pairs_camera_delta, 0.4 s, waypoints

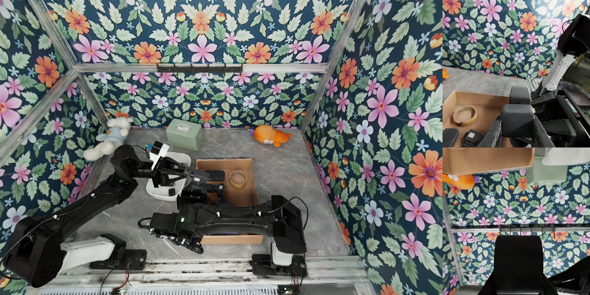R -82 130 708, 8 -61 79, -99 -12 1, 35. L -127 83 683, 100 6 -4, -7 61 -79, 32. Camera 882, 1 -64 -77

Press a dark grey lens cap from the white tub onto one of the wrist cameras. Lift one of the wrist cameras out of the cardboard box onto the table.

R: position x=-1 y=+2 z=+2 rotation rx=-0.8 ry=-0.1 rz=+0.5 grip=-35 | L: position x=-1 y=+3 z=+0 rotation rx=-0.1 ry=-0.6 rz=+1.3 grip=-32
